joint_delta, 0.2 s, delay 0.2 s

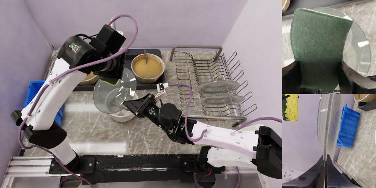R joints 63 68 35 29 18 68, 197 43 270, 71 71 -3, 26 -30 -91, 4. L joints -44 99 129 -87 -22 -25, 286 101 351, 64 -8 -77, -19 -98 -5, 53. Camera -121 9 860, 51 -3 -86, -2 -100 2

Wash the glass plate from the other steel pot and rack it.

R490510483546485615496 L475530548467465460478
